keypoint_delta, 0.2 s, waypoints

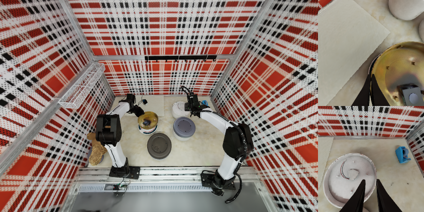R 262 639 531, 14 68 72, 99 -10 -10, 24. L -147 699 496, 46 84 28, 63 -8 -77, 4. Camera 796, 0 77 64, 100 1 0

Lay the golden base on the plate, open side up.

R528517511497506493488516488 L501520498503495504513491500
